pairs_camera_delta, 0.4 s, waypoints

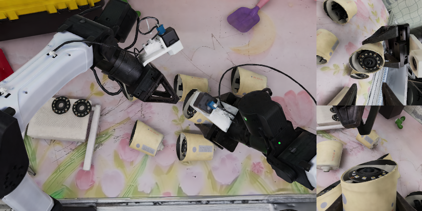R 108 18 778, -58 -26 77, 50 -86 8, 62. L 23 -22 742, 78 47 42, 27 36 -89, 40. Camera 861, -7 -33 -94

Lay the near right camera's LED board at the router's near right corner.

R: position x=-5 y=-1 z=-3 rotation rx=+1.0 ry=-1.1 rz=-1.3 grip=-41 | L: position x=+4 y=-4 z=-1 rotation rx=-1.1 ry=+2.1 rz=+0.2 grip=-1
